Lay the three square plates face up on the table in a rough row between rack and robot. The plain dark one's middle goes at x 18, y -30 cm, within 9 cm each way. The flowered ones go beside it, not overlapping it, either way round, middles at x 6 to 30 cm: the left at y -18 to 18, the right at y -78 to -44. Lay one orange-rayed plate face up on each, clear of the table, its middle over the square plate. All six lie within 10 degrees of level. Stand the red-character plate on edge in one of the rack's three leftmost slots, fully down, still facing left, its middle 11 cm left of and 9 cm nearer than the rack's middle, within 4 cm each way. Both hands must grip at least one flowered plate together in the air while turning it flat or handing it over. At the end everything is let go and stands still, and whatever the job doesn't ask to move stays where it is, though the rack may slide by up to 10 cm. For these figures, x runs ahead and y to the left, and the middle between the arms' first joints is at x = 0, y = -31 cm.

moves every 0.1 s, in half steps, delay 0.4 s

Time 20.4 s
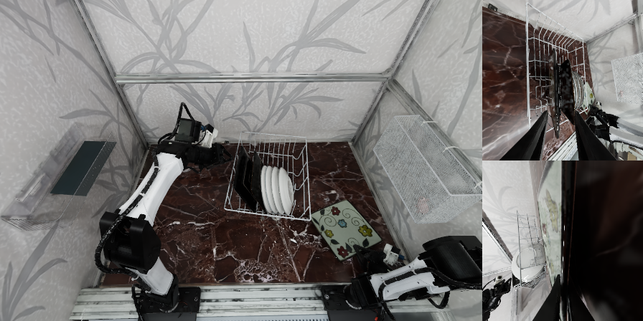C550 R604717319466542584518591462008 L483654375566564539574434484037

R491466511513508517500 L499500495
R491466511512508519500
R491468511512508519500 L501494503
R492474509510506515508 L501492505
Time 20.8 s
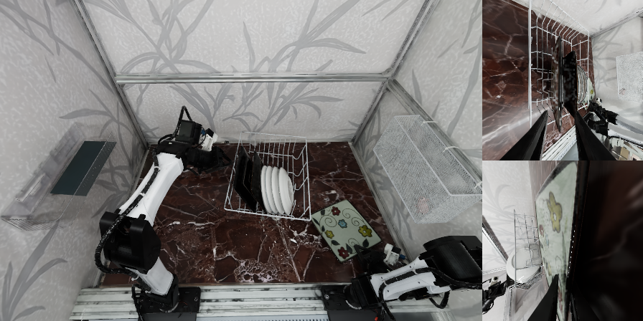C550 R605719319468544584523589462014 L482656372565568535575435488037

R494480506507506511508 L501492505
R497486505505504507505 L500492507
R498490503504502505500 L501494505
R499494502 L500498504
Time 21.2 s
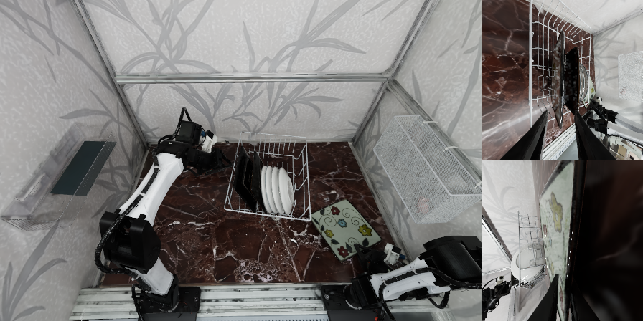C550 R605717320467541585520591464015 L482657371564569533575435490037

hold
hold
hold
hold
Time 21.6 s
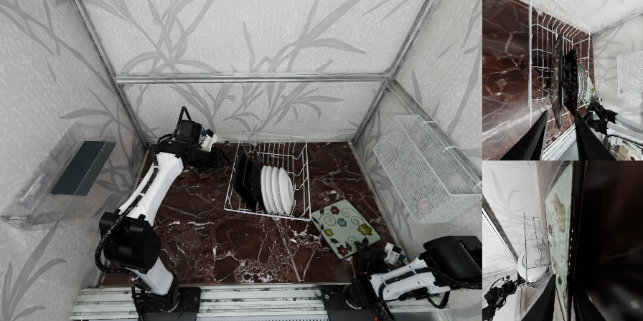C550 R604715321467537587516593466021 L482656372565568534575435489037

hold
hold
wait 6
R502504492494500499500 L507510504
R505506487489500496500 L515518506
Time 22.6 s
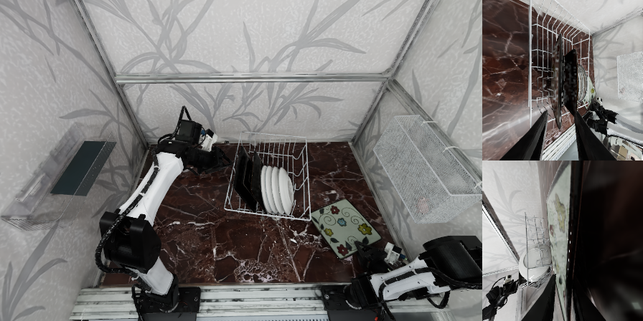C550 R604714321467536587515593467021 L482656372565568534575435489037

R511506469477498491500 L529538514
R516508456464498486500 L543556518
R518496445453496485500 L550566517497498498500
R511486441448494486500 L547564518
R493468459453486489511 L537550519499496497491
R480456479458478492511 L534538522501496498491
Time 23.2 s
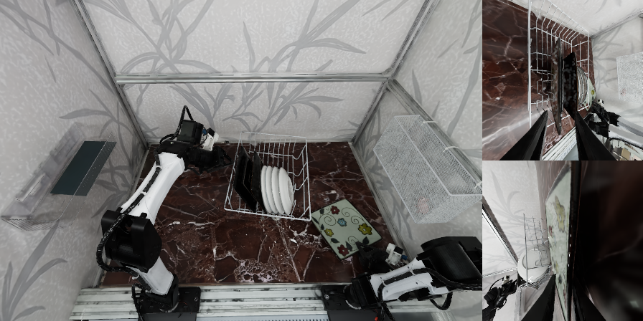C550 R607714319470542586519591462022 L485659374565568535575435487037

R447448509466458492514 L528532519501496498491
R426444529472444488508 L524532514
R416428537479440481500 L515528506
R422416536483444474500 L511520502
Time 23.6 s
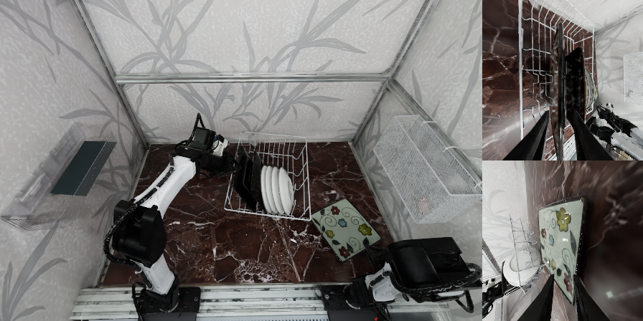C550 R610707315474559576534580450032 L492667377565568534574434488029

R444390530489456463500 L505516499
R461374528493468457500 L505514496
R480362523500480452500 L504514493495498501475
R486358520505486447500 L504516493495500501475
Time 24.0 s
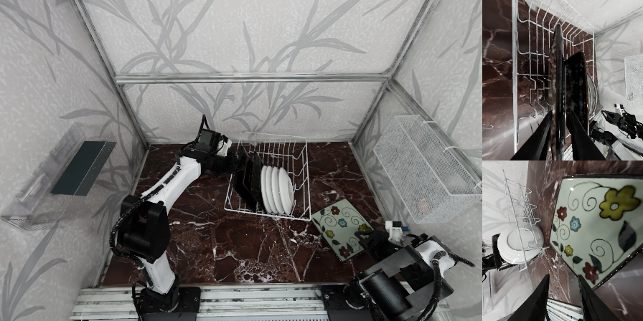C550 R596692323454566560559573465039 L494670379565567536574434487025

R493358517510492446500 L502514492495500501491
R494356518514494443500 L498516492495500504494
R503368518518498448500 L497516494495500504494
R510380519521502452500 L498516492496500502494
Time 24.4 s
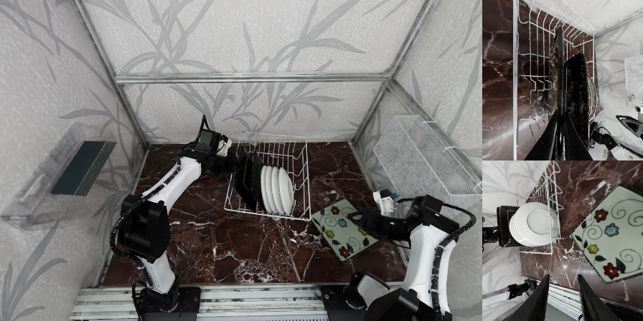C550 R586667328453572552578561487039 L495669379566566536573433488006

R523420520516510461500 L501484494502504497494
R526446522514514469500 L506452494509508489494
R535472520511518476500 L501432494509510484494
R534480522513518482500 L494412494508510482494
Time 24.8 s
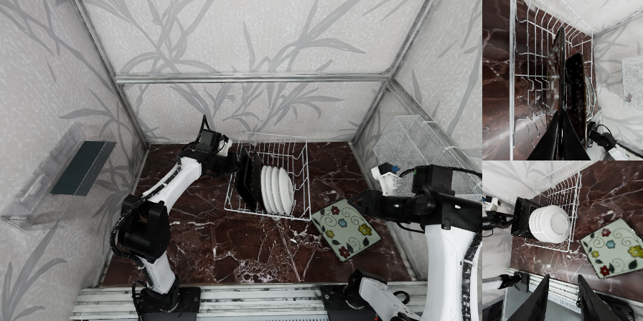C550 R579645329460574554589545504039 L495669379566566536573433488006

R534484524513518485500 L489394491509512477494
R532482525515516486500 L484376491507512472494
R531480527515516486500 L479360497508508470494
R529480526515514486500 L477348500512508468494
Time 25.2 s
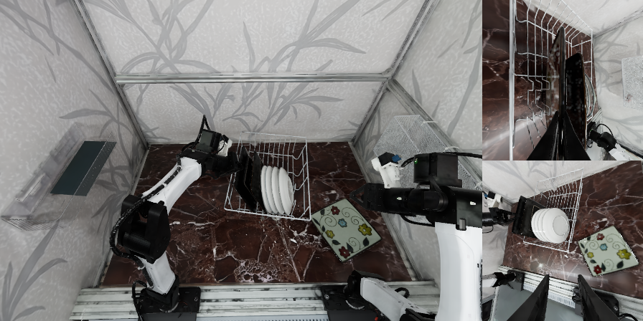C550 R578638328466577554593536507039 L495669379567566535573433488006

R526478527517512487500 L470346499513508470494
R520480525516510488500 L466348499512510475494
R514484520514506492500 L456350509515506481494
R510488515509504496500 L444354516520504486494
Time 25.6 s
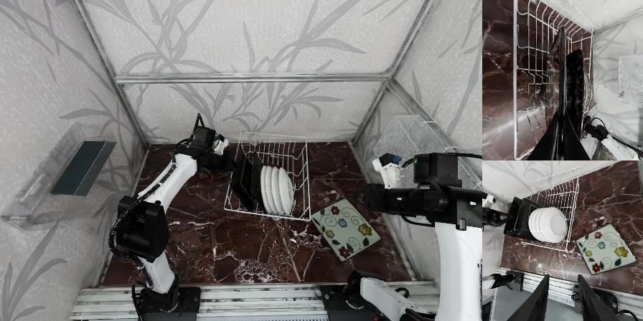C550 R579638328468578554594535505039 L491666377569566531571430493006

R506492510505502499500 L445378519521500491494
R501496505 L448402518521496496494
L475416507519500490494
L501418498518506485494
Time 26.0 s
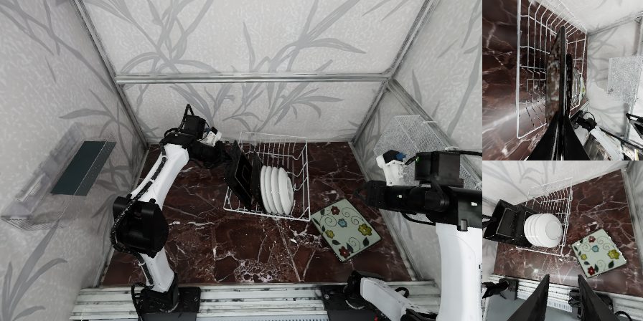C550 R582636331475577559595530502039 L485654378572565527568427496006

L516408496521508480494
L519400499525508477494
L519396504527508477494
L519396504527508477494
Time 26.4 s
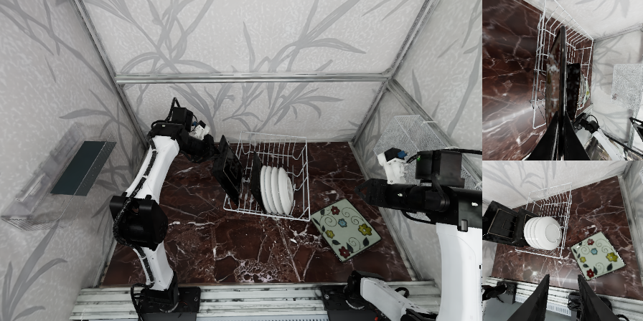C550 R582636332475576560595530502039 L476654381565570530573432500006

L520402502526508478494
L521418496522508478494
L521436491515508481494
L515450490512508484494
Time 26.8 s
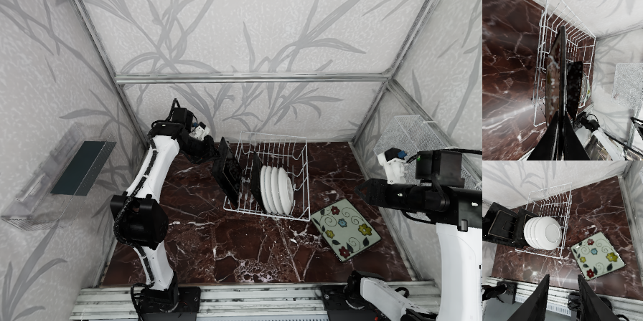C550 R582636332475576560595530502039 L475653381565570529573432501006

L512462491507506488494
L509476496505504491494
L504488500
hold
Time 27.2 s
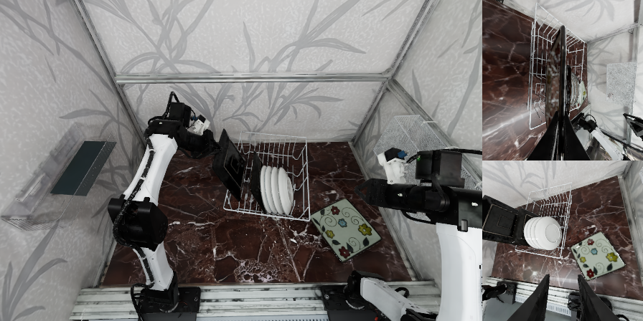C550 R582636332475576560595530502039 L477645381569564533569428493006

hold
L496502502
L496504502
L498504503
